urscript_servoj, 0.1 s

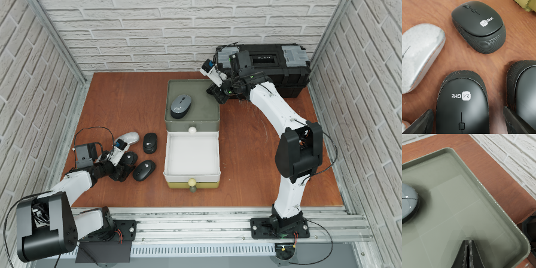R joints 20 108 98 -38 -26 -29, 455 -71 222, 43 62 -65, 84 -55 3, 0. L joints 12 68 19 -9 28 40, 253 277 30, 55 -37 -75, -58 -81 -2, 79. Camera -141 -39 908, 51 1 -86, -1 -100 -2
servoj([0.3422, 1.8806, 1.7177, -0.6548, -0.4606, -0.4976]) # right
rq_move(255) # right
servoj([0.2150, 1.1954, 0.3320, -0.1637, 0.4938, 0.6994]) # left
rq_move(34) # left

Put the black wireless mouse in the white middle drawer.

servoj([0.3533, 1.8914, 1.7050, -0.6709, -0.4765, -0.4938]) # right
servoj([0.2225, 1.2277, 0.3082, -0.0698, 0.4972, 0.7187]) # left
rq_move(32) # left
